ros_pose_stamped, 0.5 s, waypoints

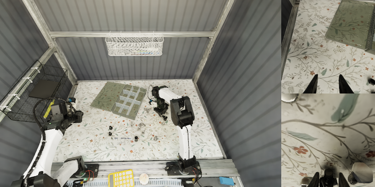R 361 -220 21, -16 -16 -97, 69 -72 1, 32. L 294 341 168, 70 0 -72, -1 -100 0, 35. Camera -124 -50 874, 63 -1 -77, -2 -100 -1
right_pose: {position: {x: 0.3613, y: -0.2203, z: 0.0210}, orientation: {x: 0.922, y: 0.369, z: -0.104, w: 0.047}}
right_gripper: {position: 0.0316}
left_pose: {position: {x: 0.2943, y: 0.3410, z: 0.1681}, orientation: {x: 0.926, y: -0.003, z: 0.377, w: 0.001}}
left_gripper: {position: 0.0353}

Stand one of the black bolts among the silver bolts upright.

right_pose: {position: {x: 0.3592, y: -0.2213, z: 0.0179}, orientation: {x: 0.922, y: 0.370, z: -0.105, w: 0.047}}
right_gripper: {position: 0.0306}
left_pose: {position: {x: 0.2939, y: 0.3414, z: 0.1677}, orientation: {x: 0.926, y: -0.002, z: 0.377, w: 0.001}}
left_gripper: {position: 0.0357}
